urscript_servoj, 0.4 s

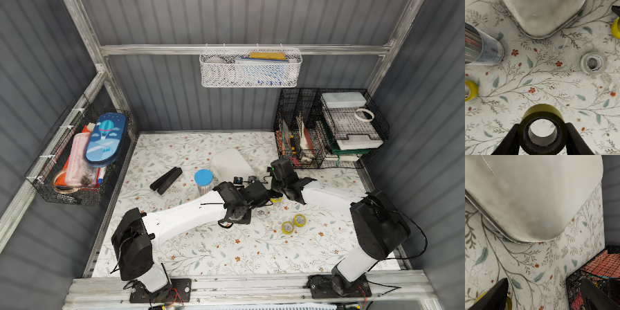R joints 30 95 54 -6 5 -58, 379 -92 86, 63 28 -73, 78 -16 61, 71. L joints -59 93 77 -64 -18 -51, 210 46 138, 34 -1 -94, -12 -99 -4, 45. Camera -133 62 889, 63 -1 -77, -2 -100 0
servoj([0.5259, 1.6556, 0.9500, -0.0960, 0.0898, -1.0165]) # right
rq_move(53) # right
servoj([-1.0379, 1.6189, 1.3476, -1.1158, -0.3178, -0.8878]) # left
rq_move(128) # left

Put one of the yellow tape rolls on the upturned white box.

servoj([0.4223, 1.5944, 0.9717, -0.2782, 0.0102, -0.7726]) # right
rq_move(55) # right
servoj([-0.8682, 1.7613, 1.5417, -1.0770, -0.2328, -0.6205]) # left
rq_move(255) # left
